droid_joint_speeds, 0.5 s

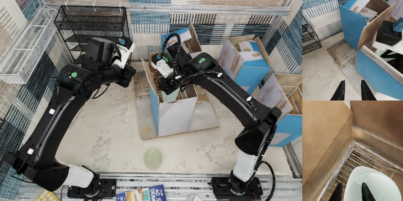R joints 43 105 118 -70 1 1, 337 -7 269, 40 34 -85, 65 -76 0, 28. L joints -28 80 102 -59 3 3, 328 121 370, 67 -43 -61, -53 -85 1, 25. Camera -138 40 861, 56 1 -83, -1 -100 -2

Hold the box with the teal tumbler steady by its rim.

[0.05, 0.07, 0.68, -0.44, 0.03, 0.01, 0.70, 0.00, 0.00, 0.00, 0.00, 0.00, 0.00, 0.73]
